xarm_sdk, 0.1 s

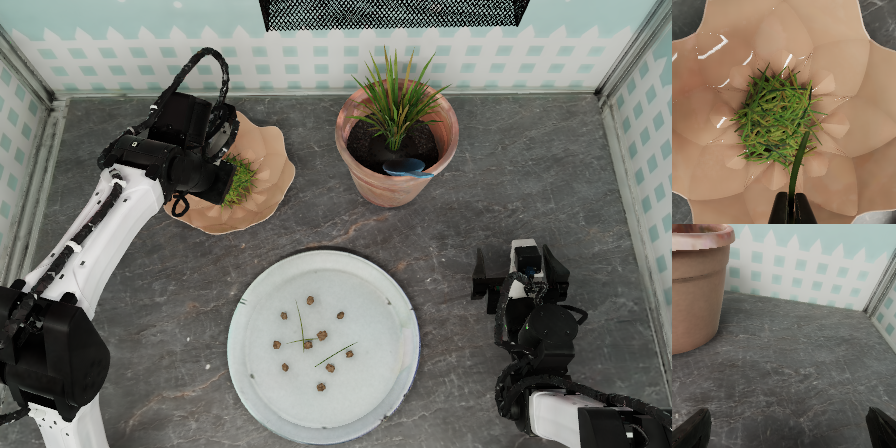R 360 -310 109, 98 -3 -22, 0 -98 17, 94. L 491 176 125, 40 -10 -91, -38 -92 -7, 2. Camera 58 -34 916, 40 1 -91, 0 -100 -1
right.set_servo_cartesian([359.9, -310.2, 108.6, 141.5, -73.9, 37.6])
right.set_gripper_position(850)
left.set_servo_cartesian([490.9, 176.0, 125.1, -175.5, -24.2, -24.4])
left.set_gripper_position(16)

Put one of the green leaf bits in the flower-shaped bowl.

right.set_servo_cartesian([359.9, -310.2, 108.7, 141.4, -73.9, 37.7])
left.set_servo_cartesian([535.6, 187.0, 97.7, -175.2, -28.9, -23.1])
left.set_gripper_position(0)
